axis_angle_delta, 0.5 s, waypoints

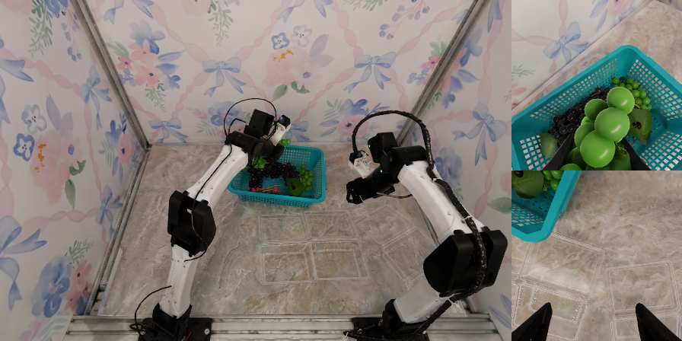R 348 -258 186, 23 8 -97, 33 -94 0, 80. L 518 6 217, 57 -45 -69, -68 -73 -9, 41. Camera -122 78 888, 63 0 -78, 0 -100 0

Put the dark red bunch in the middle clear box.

right position: 0.0 0.0 0.0; gripper: 8.0
left position: 0.1 0.1 -0.7; rotation: 0.58 0.79 0.18 1.2; gripper: 0.0
